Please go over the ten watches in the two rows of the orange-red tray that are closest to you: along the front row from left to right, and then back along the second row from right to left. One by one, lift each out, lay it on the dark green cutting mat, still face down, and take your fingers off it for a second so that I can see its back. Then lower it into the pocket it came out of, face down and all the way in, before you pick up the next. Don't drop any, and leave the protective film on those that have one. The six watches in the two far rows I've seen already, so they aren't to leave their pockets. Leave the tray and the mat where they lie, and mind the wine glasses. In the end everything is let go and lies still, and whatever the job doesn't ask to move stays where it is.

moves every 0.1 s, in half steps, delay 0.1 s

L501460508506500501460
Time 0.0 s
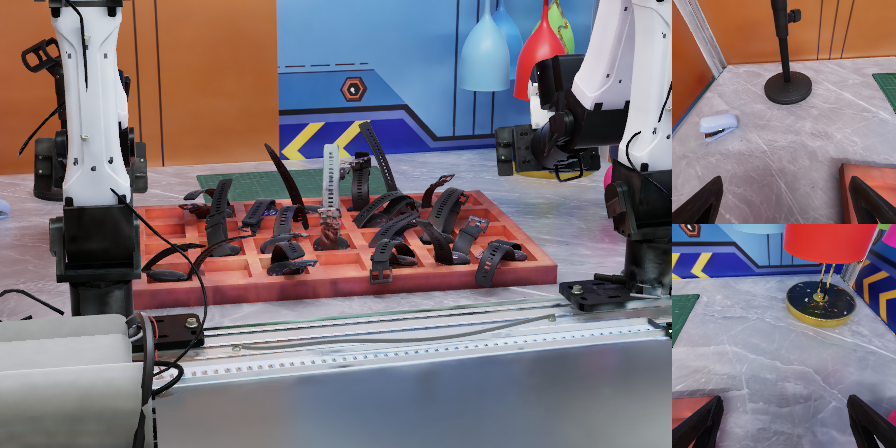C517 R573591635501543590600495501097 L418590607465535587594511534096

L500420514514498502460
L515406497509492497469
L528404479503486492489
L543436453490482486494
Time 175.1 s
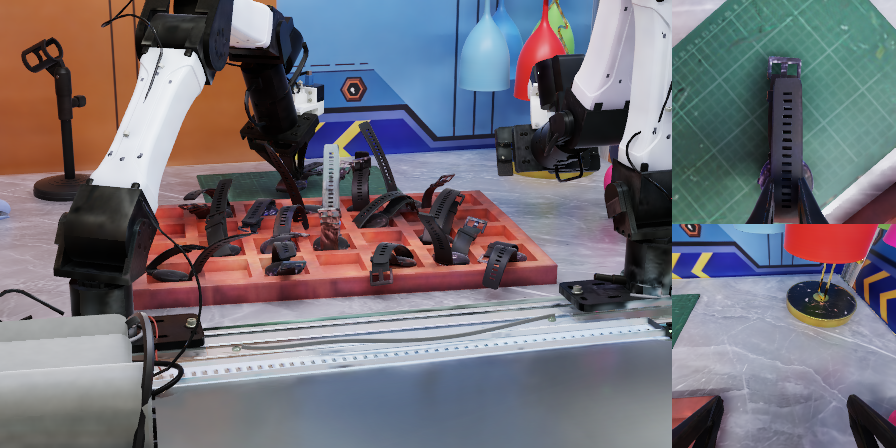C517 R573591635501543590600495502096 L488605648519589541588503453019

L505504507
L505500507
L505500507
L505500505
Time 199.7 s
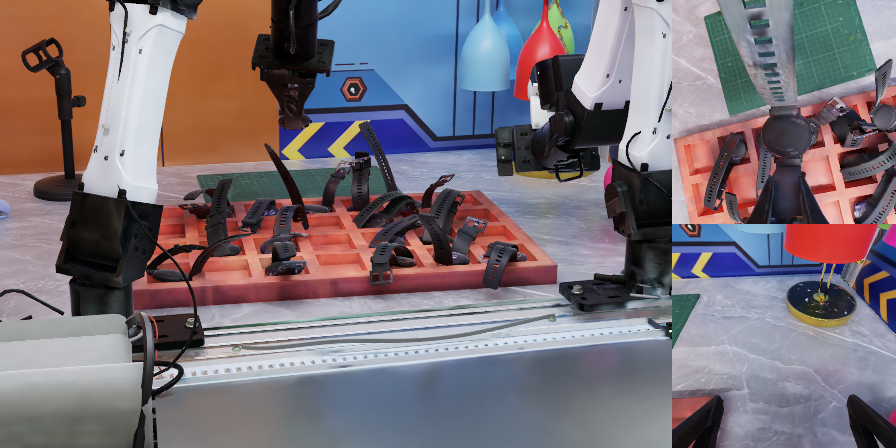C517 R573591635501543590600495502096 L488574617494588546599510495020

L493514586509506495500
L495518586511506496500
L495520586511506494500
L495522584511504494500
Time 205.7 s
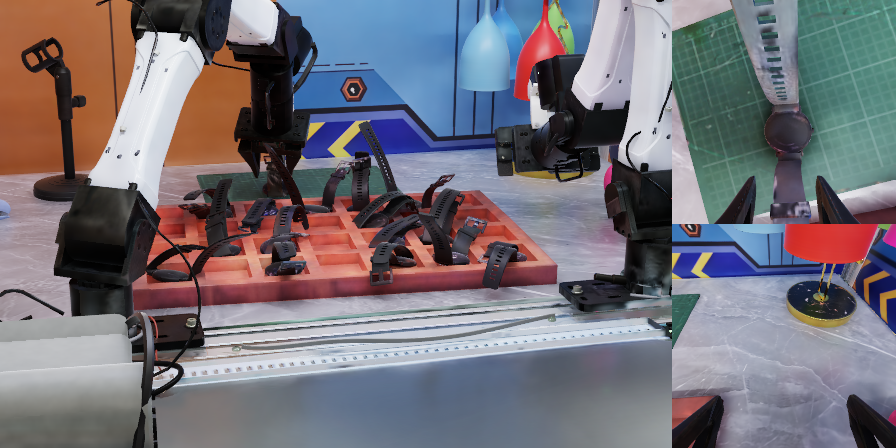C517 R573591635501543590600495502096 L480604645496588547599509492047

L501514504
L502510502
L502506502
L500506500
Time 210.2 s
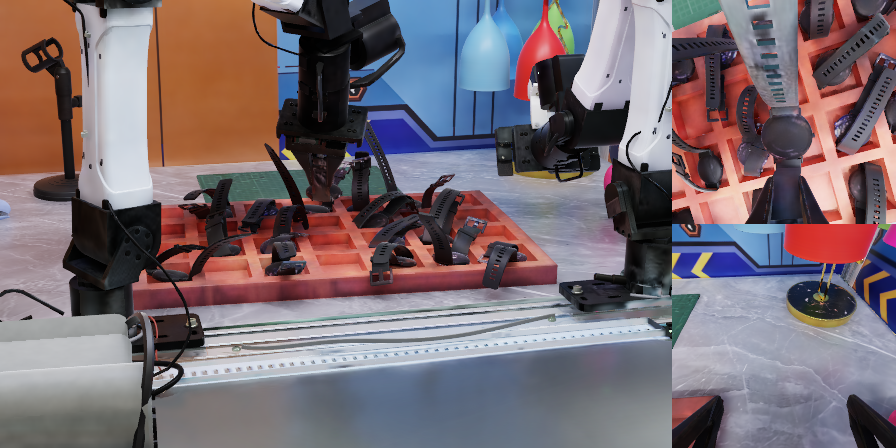C517 R573591635501543590600495502096 L498589578495590543599510489020

L510506492513492494500
L507502497513494496500
L507502497511494498500
L503504496508496501500
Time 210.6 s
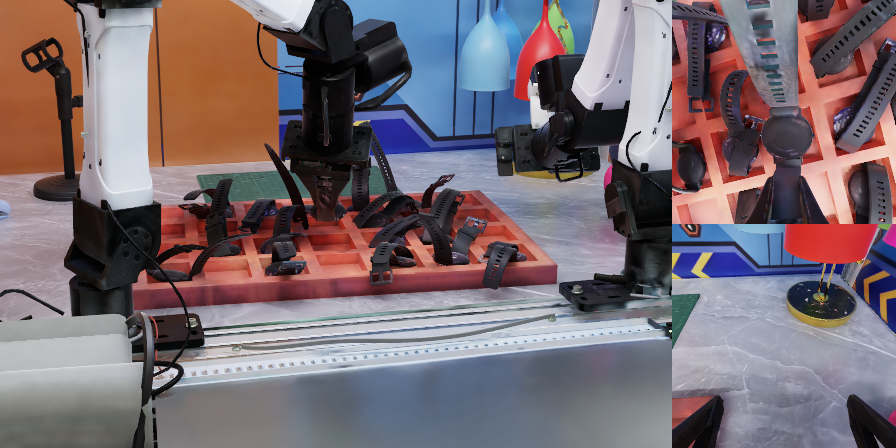C517 R573591635501543590600495502096 L500594575496589545599509492020

L501504496508496501500
L498506498508498503500
L498508498506498503500
L498508498506498503500
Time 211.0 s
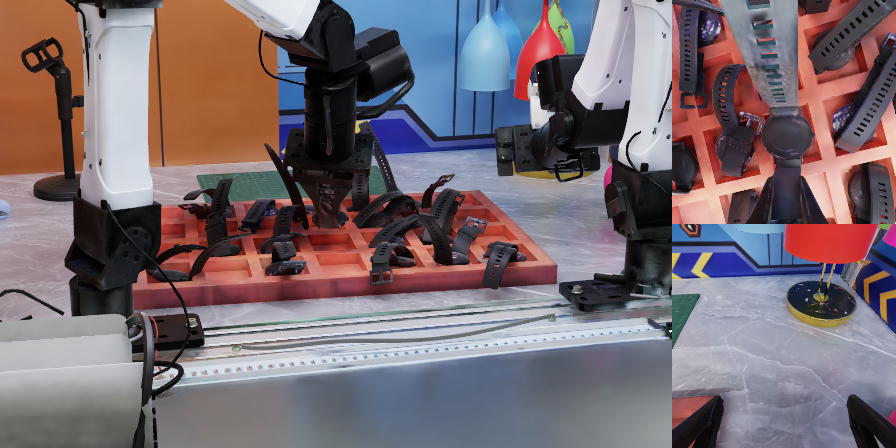C517 R573591635501543590600495502096 L500596575496589545599508492020

L500508498508498503500
L498502498508498503500
L498498500508498501500
L497492504508498501500
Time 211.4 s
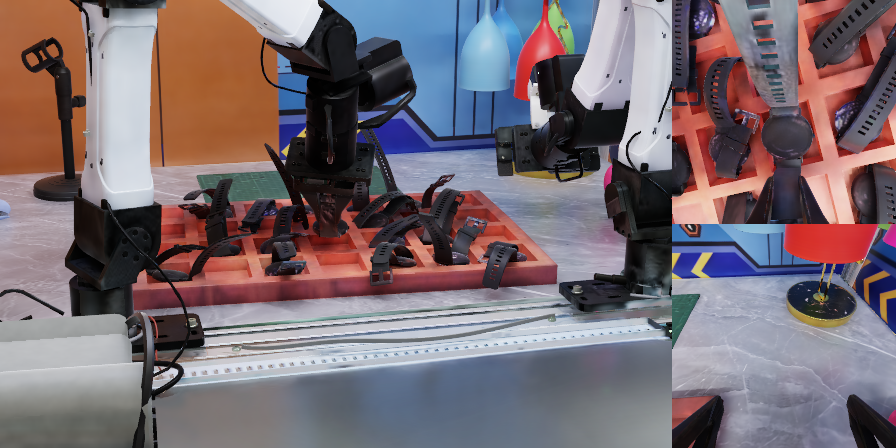C517 R573591635501543590600495502096 L501598574495589545599509493020

L495490503508498501500
L495490503506498503500
L495490503506498503500
L496490501506500503500
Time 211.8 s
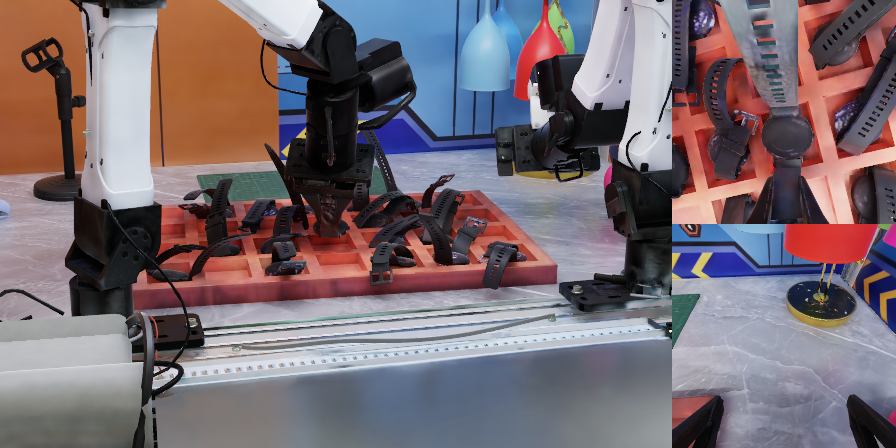C517 R573591635501543590600495502096 L501598574495589546599509493020

L498492500
L498492500
L498494500
L498494500
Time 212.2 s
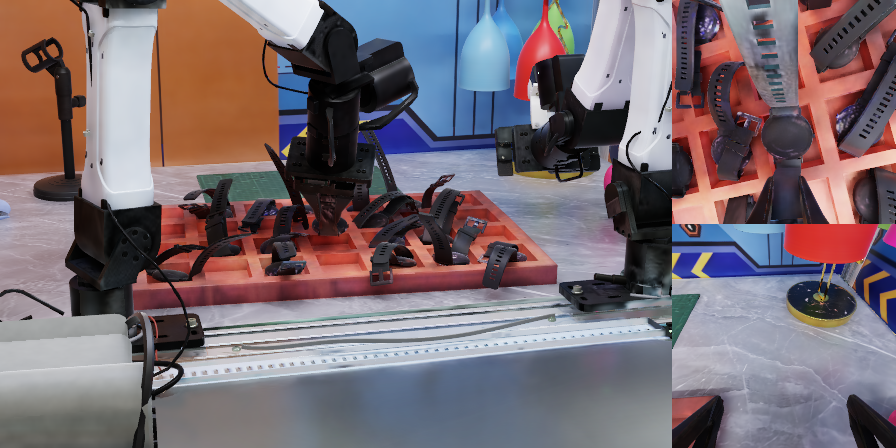C517 R573591635501543590600495502096 L500598575494588547599510493020

L498494498
L498496498
hold
hold
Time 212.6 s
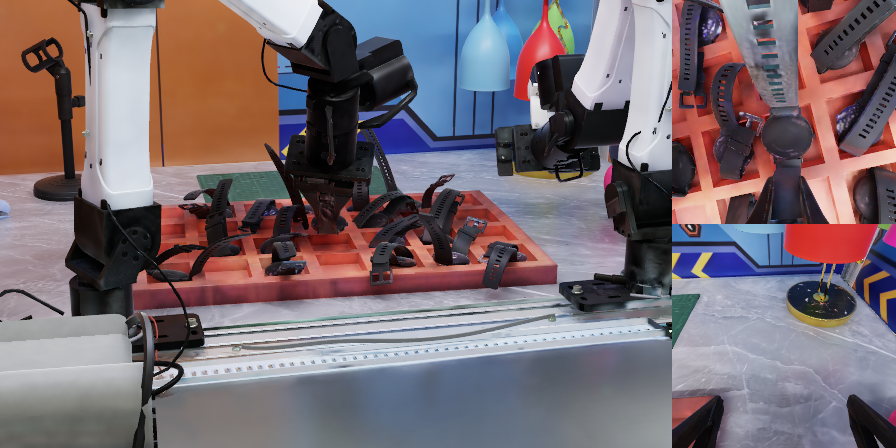C517 R573591635501543590600495502096 L500597575494588548599510493020

hold
hold
L503512496
L505518493
L507522493500498498500
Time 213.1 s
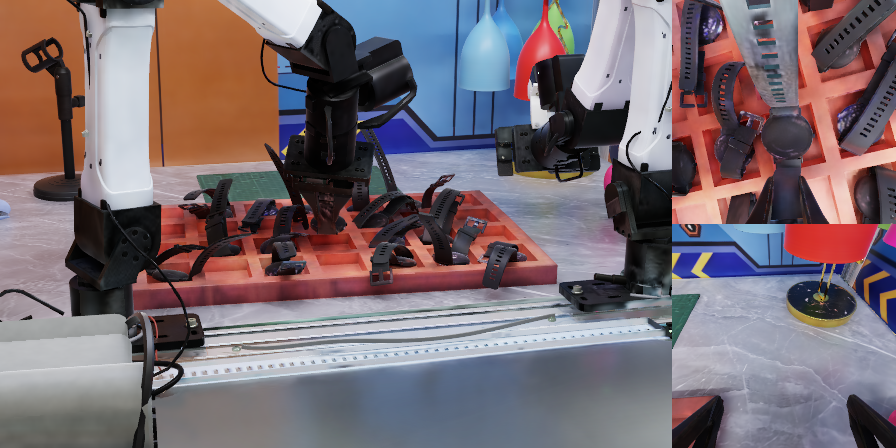C517 R573591635501543590600495502096 L500598574494588547599511493020

L511524498
L510524504
L509524506
L507526505
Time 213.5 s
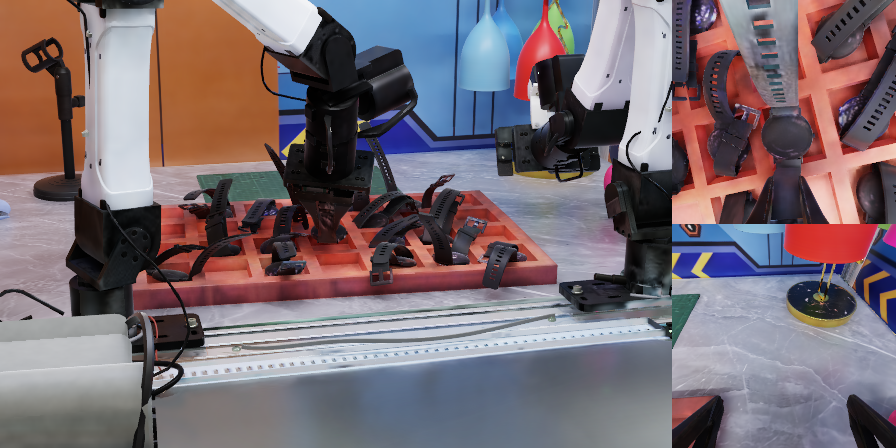C517 R573591635501543590600495502096 L500600573495588548599510493020

L507530505
L505526505
L505520505
L507514505
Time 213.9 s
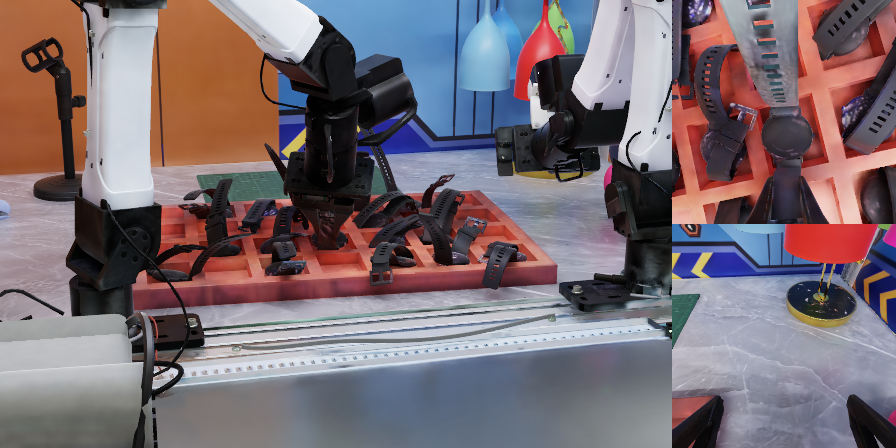C517 R573591635501543590600495502096 L500602573495588548599509494020

L507512505
L505512505
L505512505
L504510503
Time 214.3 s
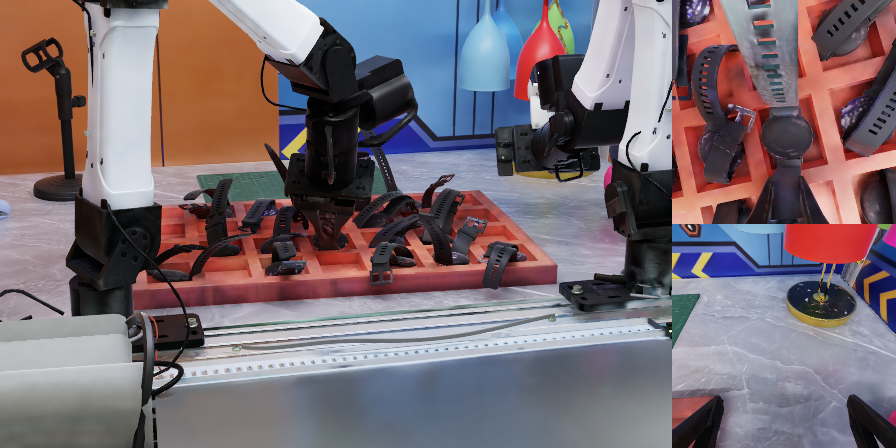C517 R573591635501543590600495502096 L500603573495588548599509494020

L504504503
hold
hold
hold
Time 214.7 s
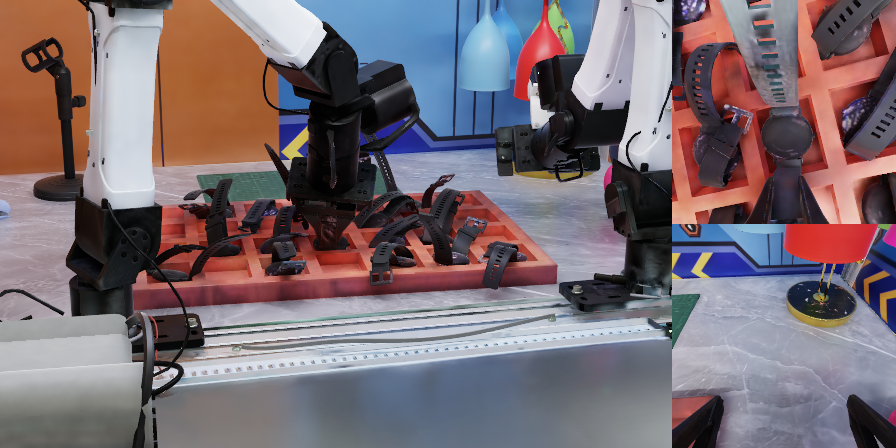C517 R573591635501543590600495502096 L501604573494588548599509494020

hold
L500500500500500502527
L502500500500500502527
L502500500500500500516
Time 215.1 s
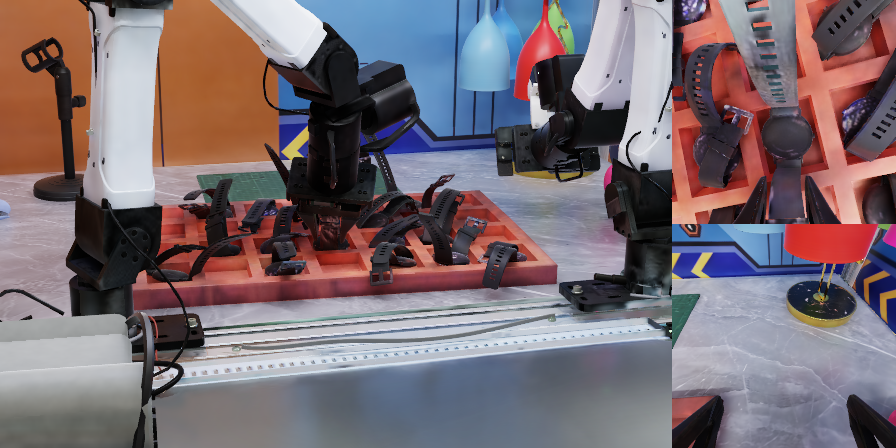C517 R573591635501543590600495502096 L501604573494588548599510494038

hold
L502496500
L502496500
L507458505503500494500
L514420511508498489500
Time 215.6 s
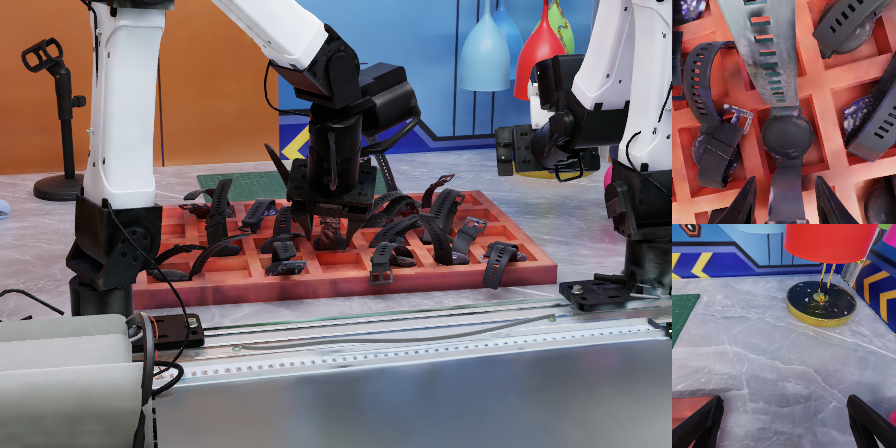C517 R573591635501543590600495502096 L501604573494588548599510494046

L509386520508498489500
L498368524508498491500
L465390524508504499500
L433422523509510508500
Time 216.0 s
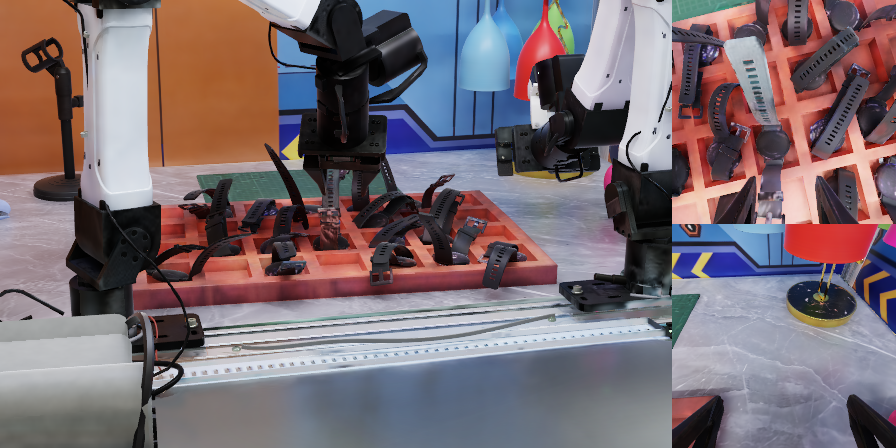C517 R573591635501543590600495502096 L505587578500585553600503495046

L409466521510516514500
L409490521512522514500
L425520521510522514500
L452530528508522510500
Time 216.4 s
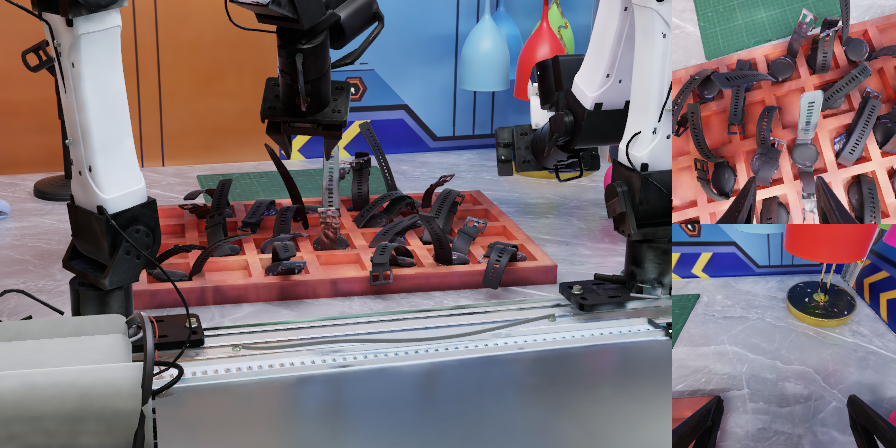C517 R573591635501543590600495502096 L492580582499581558600507493046

L478530531506520503500
L494528525504518499500
L501524518502514498500
L504528511500512498500
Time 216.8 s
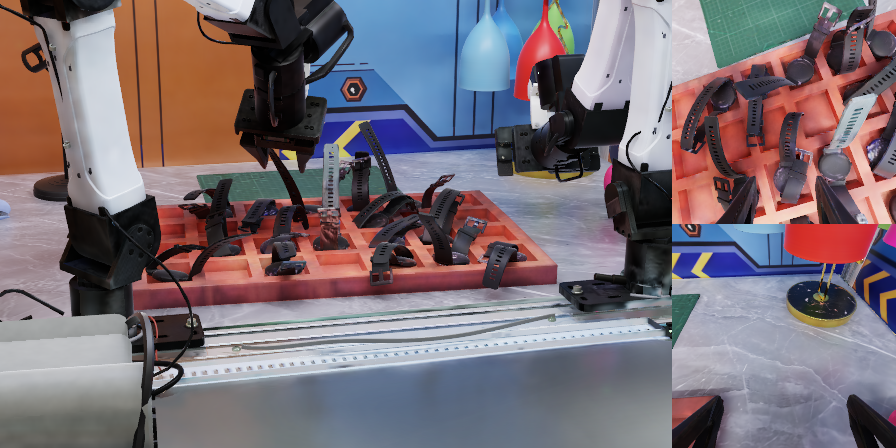C517 R573591635501543590600495502096 L487584585499580560599511488046

L503528509498510500500
L501528504496508499500
L501528504496506499500
L501528504498506500500
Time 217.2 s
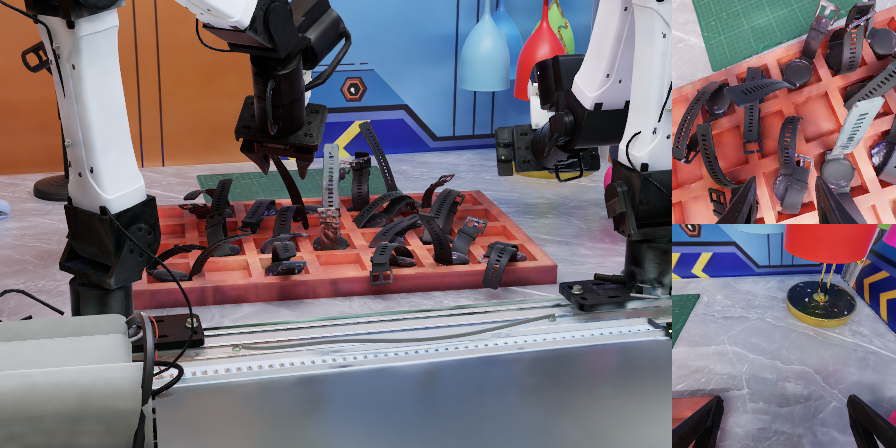C517 R573591635501543590600495502096 L487586587500580560598511485046

L499530504
L497528504
L497520504
L500516502
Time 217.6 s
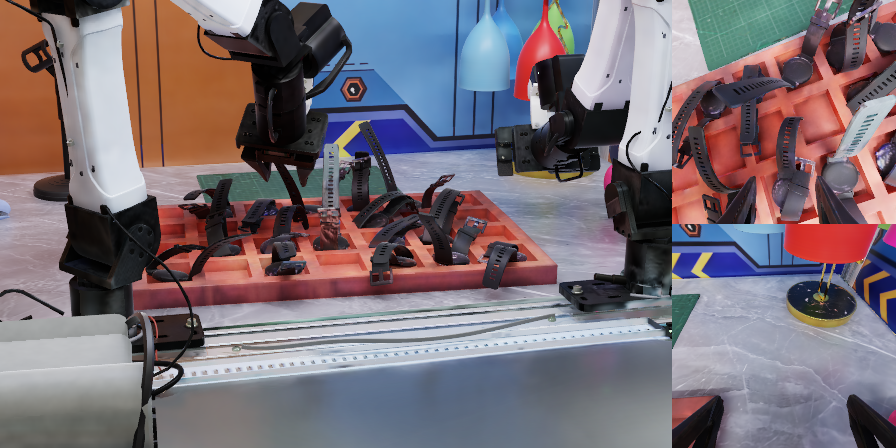C517 R573591635501543590600495502096 L487589587500580560598512485046

L500514500
L498514498
L498514498
L498514498496504499500
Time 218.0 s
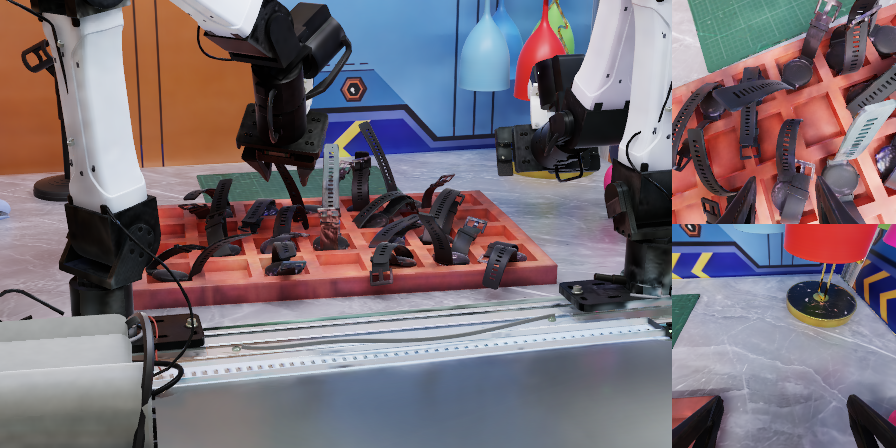C517 R573591635501543590600495502096 L487589588500580561598511485046

L498512498
L500508498
L500504498
hold
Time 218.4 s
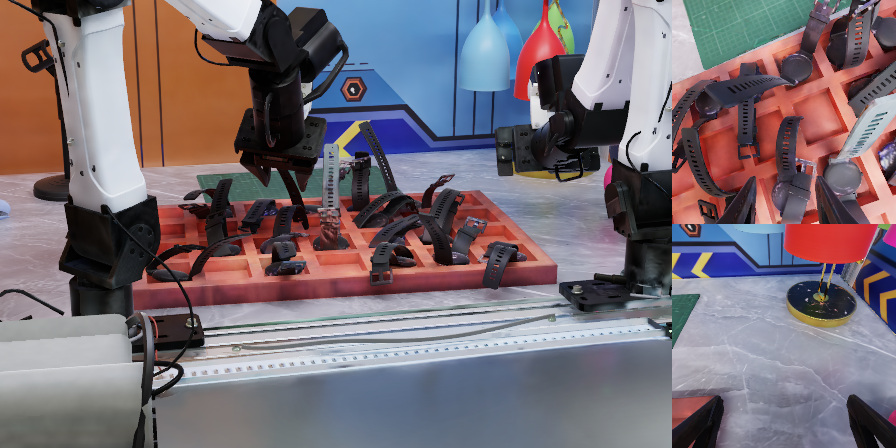C517 R573591635501543590600495502096 L487591587501581559598511483046

hold
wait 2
L497520508
L495536515
L496538513
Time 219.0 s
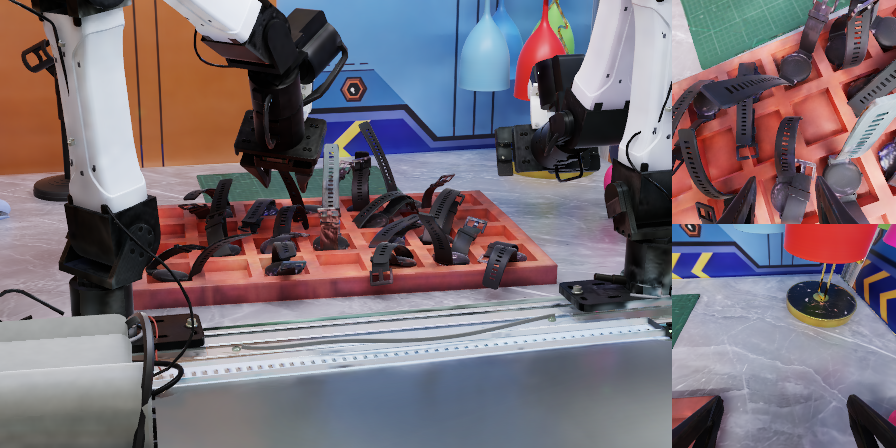C517 R573591635501543590600495502096 L487592588501581559598511483046

L502534514
L507522516
L507520517505502497500
L504516513
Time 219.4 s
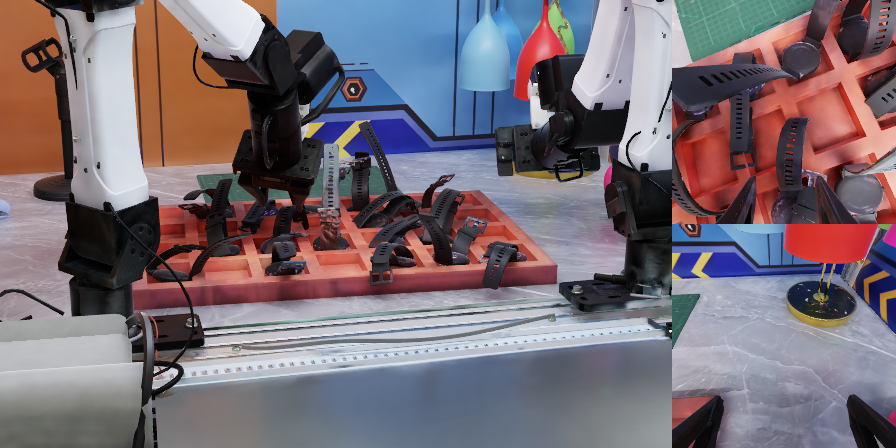C517 R573591635501543590600495502096 L486598589501581558598511483046

L504514511
L505510509
L505514509
L503512507
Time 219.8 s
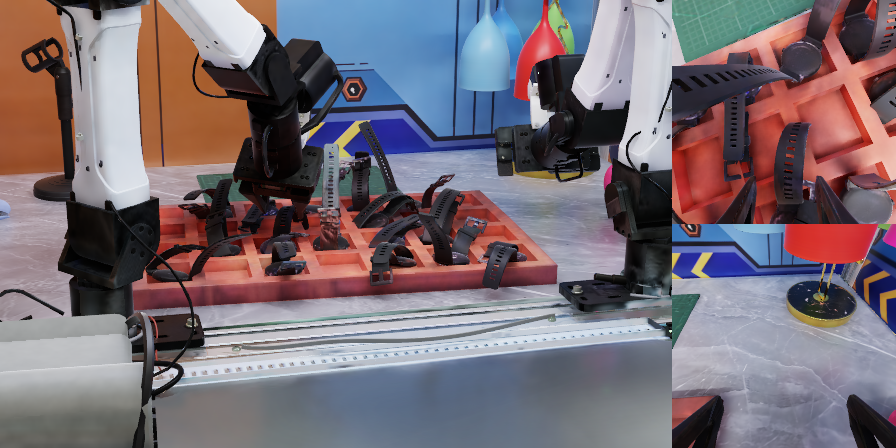C517 R573591635501543590600495502096 L486601591501581559598511483046

L503514507
L503514507
L501512504
L502508502
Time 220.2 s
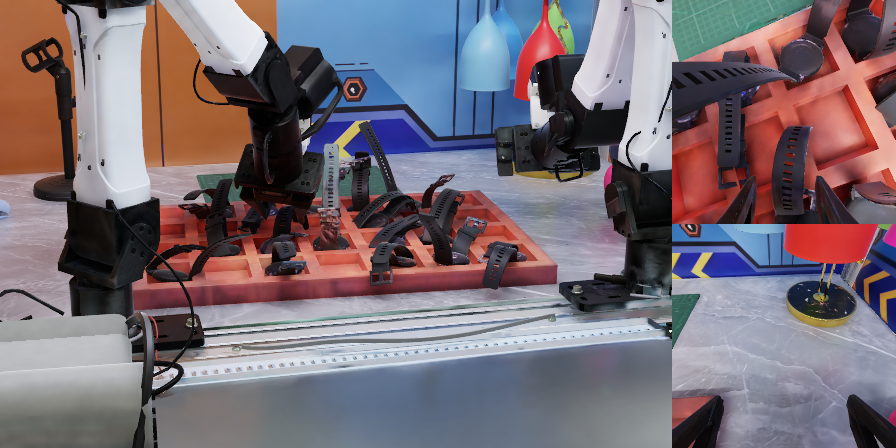C517 R573591635501543590600495502096 L486603591501581559598511483046

hold
hold
hold
hold
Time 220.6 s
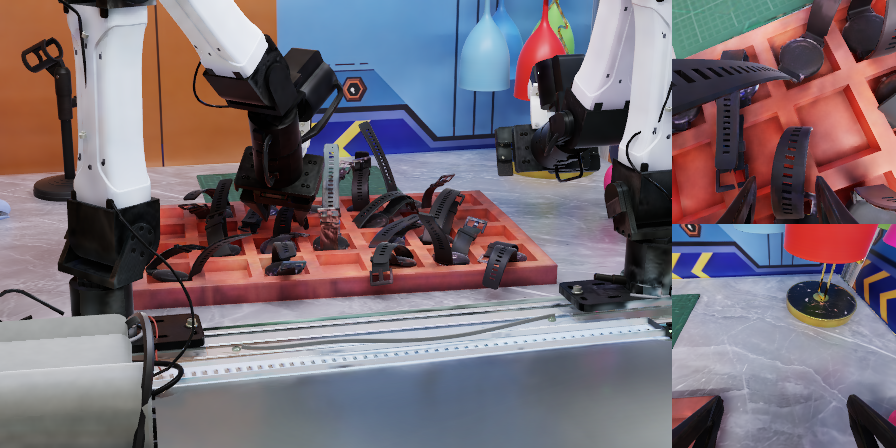C517 R573591635501543590600495502096 L487603592502580559598511483046

L500502500498500500469
L500500500498500500469
L500500500500500500483
L500498500500500500495
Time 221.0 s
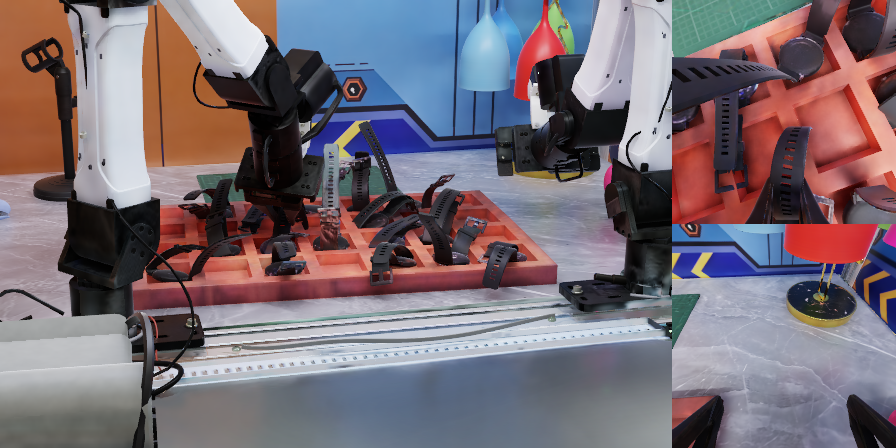C517 R573591635501543590600495502096 L487604592502581559598510483020

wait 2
L509456508505502495506
L518414513512502492500
L519370509512502492500
L517336505514500490500
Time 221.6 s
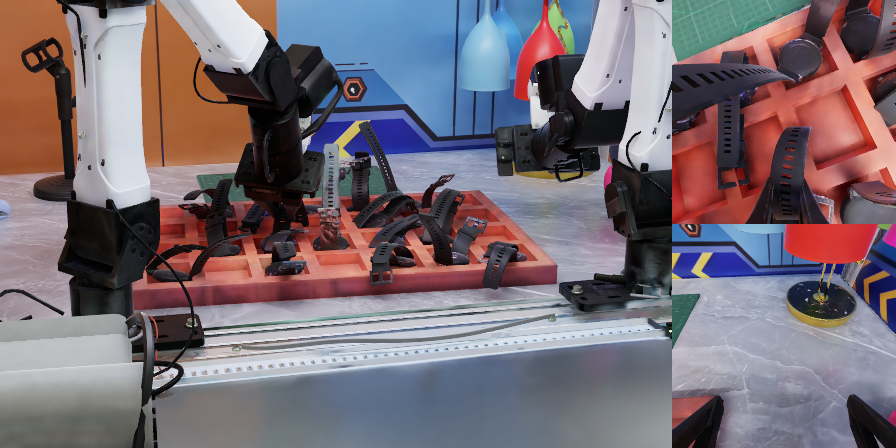C517 R573591635501543590600495502096 L487600592502581559598510482020

L509330494511496494500
L495344481505494497500
L480380499497492504500
L470406521495490507500
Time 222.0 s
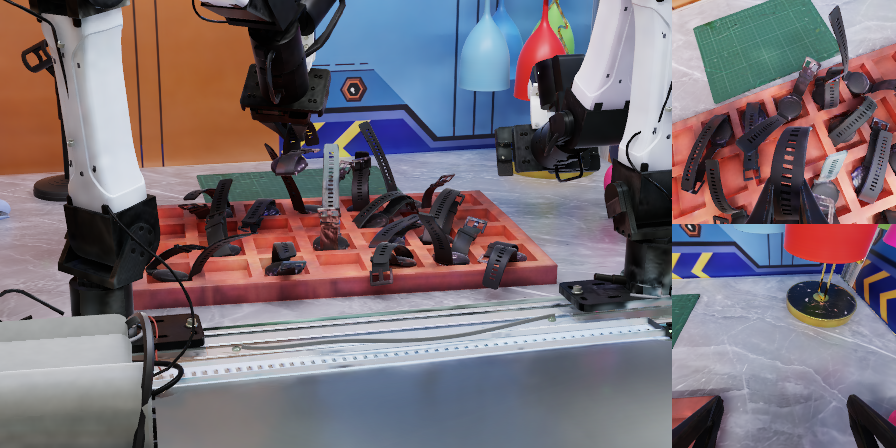C517 R573591635501543590600495502096 L490574595507575565598505483020

L465440547492492509500
L464472565490494510500
L469488570488502510500
L479484572493506507500
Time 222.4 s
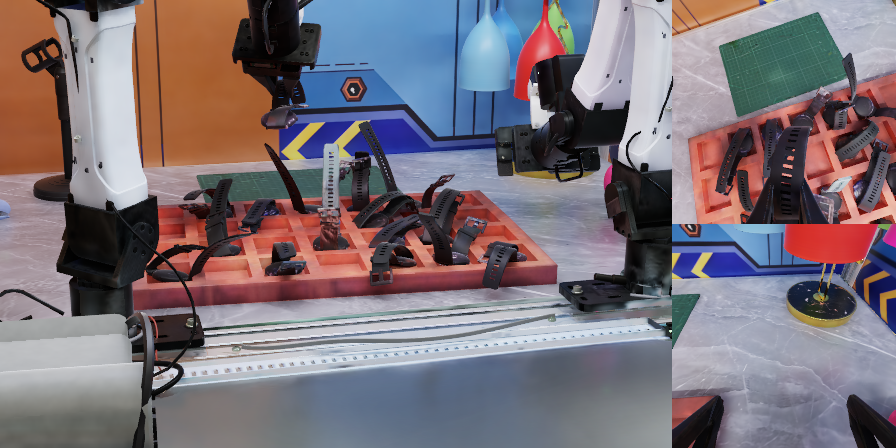C517 R573591635501543590600495502096 L485564604501577564599508489020

L485472575498508502500
L487464577500510500500
L488472579500510500500
L488482579500510500500
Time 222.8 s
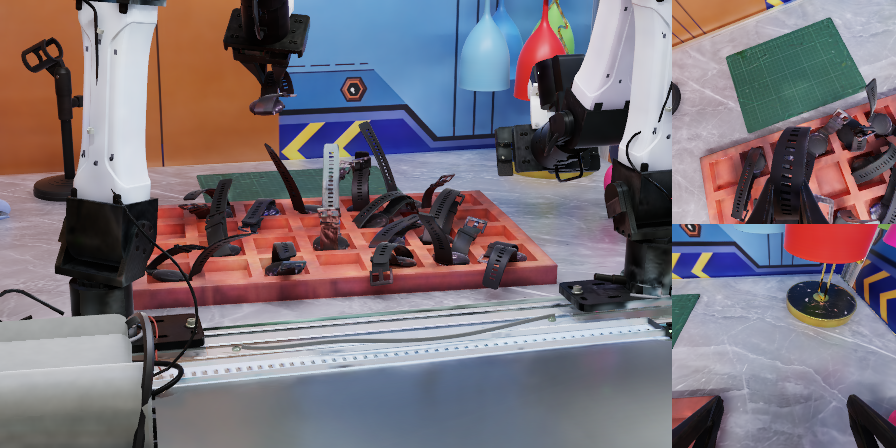C517 R573591635501543590600495502096 L481562618500579561599509487020

L488502577500508500500
L491514576500508500500
L493522576502506498500
L494524578506506499500
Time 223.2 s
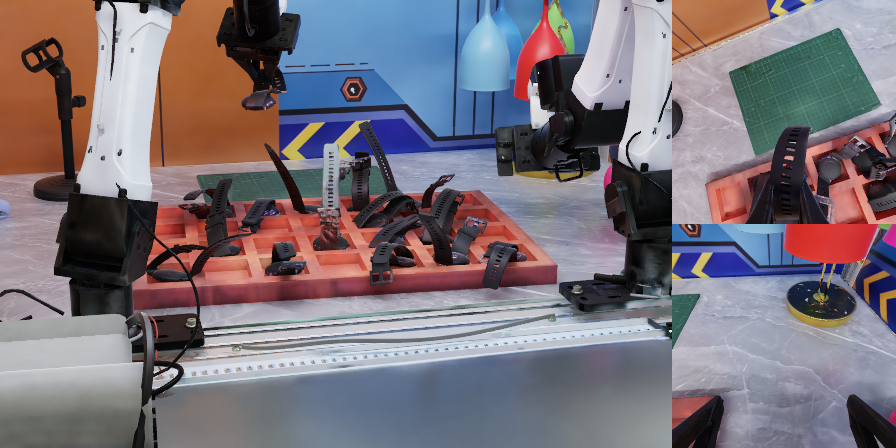C517 R573591635501543590600495502096 L478566630501581559598510485020

L496526579509506497500
L496526581511504496500
L496528581511504496500
L496532581511504496500
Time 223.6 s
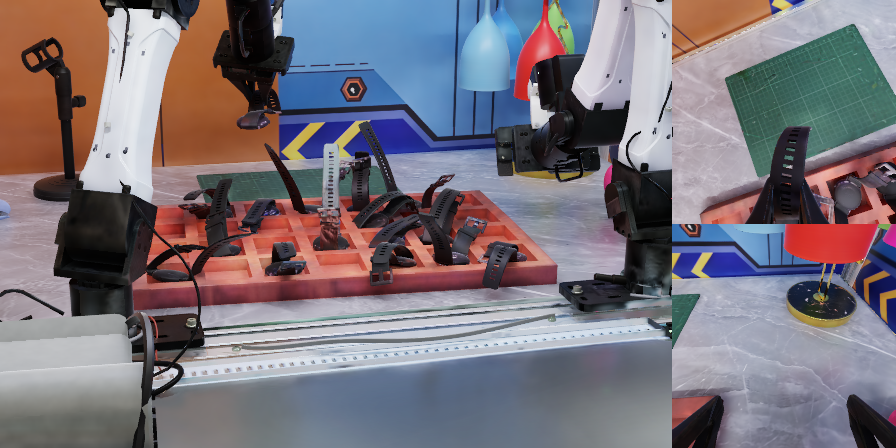C517 R573591635501543590600495502096 L475575640501582557598510484020

L496534579513504496500
L498536579513504496500
L499536577513502498500
L498536579513502498500
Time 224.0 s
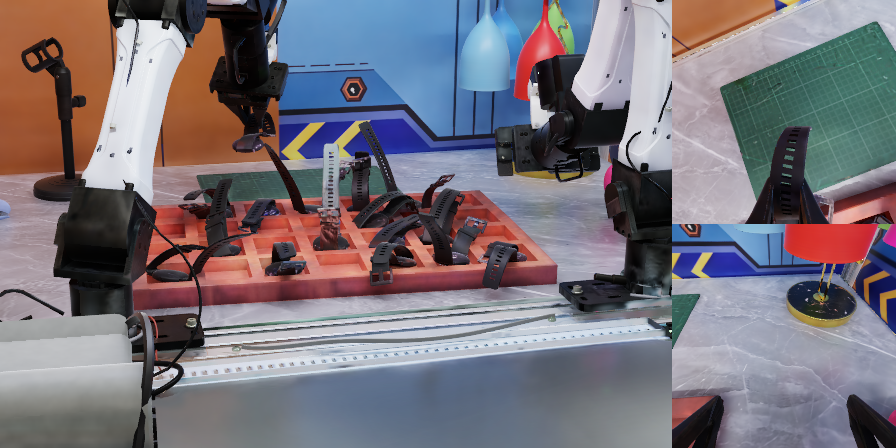C517 R573591635501543590600495502096 L473586650501582557598510484020

L498536569511502498500
L498534557509502497500
L499524542509502497500
L501518529507502497500
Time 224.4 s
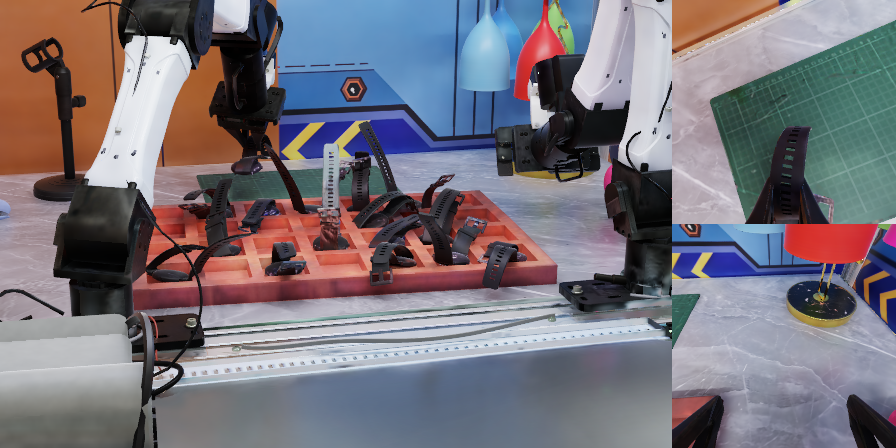C517 R573591635501543590600495502096 L471596657501582557598510484020

L504510521507502497500
L505508517507502497500
L506512513
L503516509502502498500
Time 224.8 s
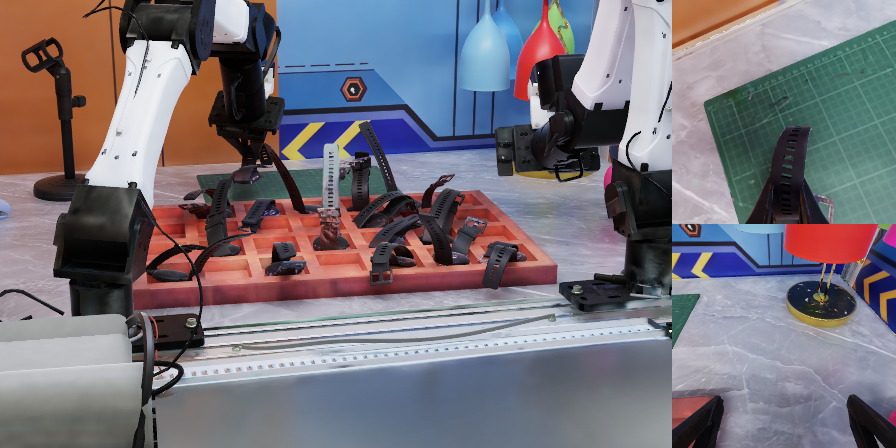C517 R573591635501543590600495502096 L471599659501582558598510484020

L503522505
L501524504
L503526505
L503526507
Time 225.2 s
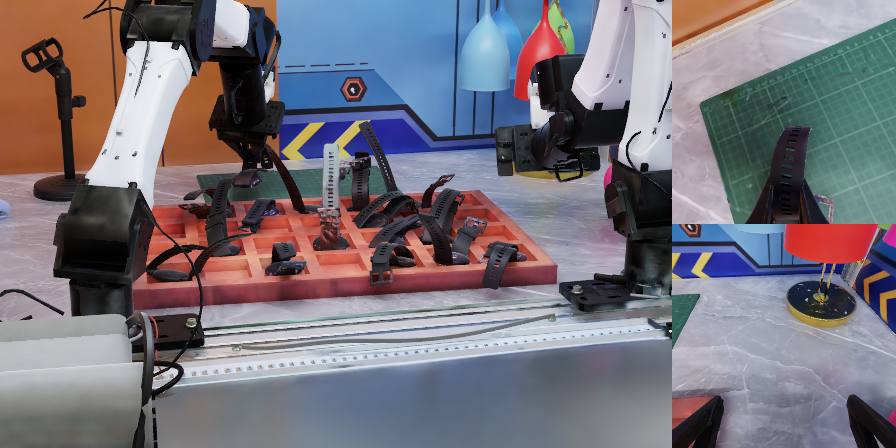C517 R573591635501543590600495502096 L471601659502582558598510483020

L503520507
L503514507
L503508505
L503506505
